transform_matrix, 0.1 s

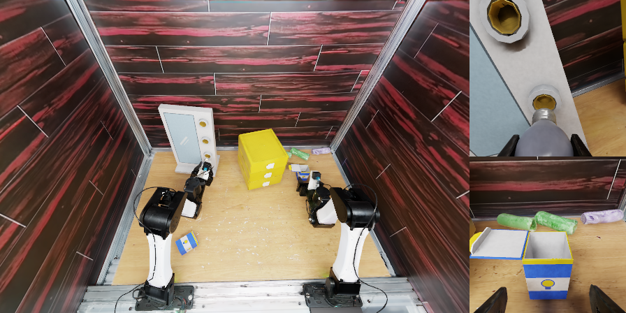R 481 -324 67, 98 -4 -17, -5 -100 -1, 68. L 518 192 138, 99 -15 0, -14 -93 -34, 42. Camera -76 60 882, 66 -2 -75, -2 -100 1
right matrix: 0.170 -0.047 0.984 0.481 -0.015 -0.999 -0.045 -0.324 0.985 -0.008 -0.171 0.067; gripper: 0.068
left matrix: -0.048 -0.141 0.989 0.518 -0.337 -0.930 -0.149 0.192 0.940 -0.340 -0.003 0.138; gripper: 0.042

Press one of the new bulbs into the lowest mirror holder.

right matrix: 0.171 -0.047 0.984 0.481 -0.016 -0.999 -0.045 -0.324 0.985 -0.008 -0.171 0.067
left matrix: -0.049 -0.147 0.988 0.525 -0.337 -0.929 -0.155 0.193 0.940 -0.340 -0.004 0.134; gripper: 0.035
